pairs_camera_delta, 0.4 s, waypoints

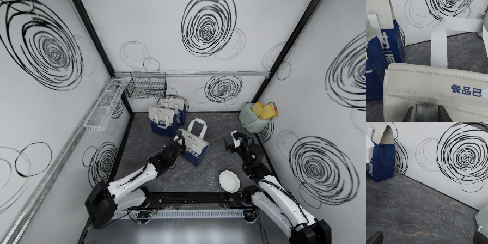R 298 89 761, -26 -63 73, 90 -43 -5, 91. L -4 106 763, 35 -47 81, 93 27 -25, 23. Camera 901, 0 -64 -77

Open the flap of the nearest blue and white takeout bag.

R: position x=-63 y=+32 z=-44 rotation rx=+0.5 ry=+7.2 rz=-16.1 grip=-22 | L: position x=+40 y=-7 z=-5 rotation rx=+2.1 ry=+8.9 rz=+6.5 grip=-11
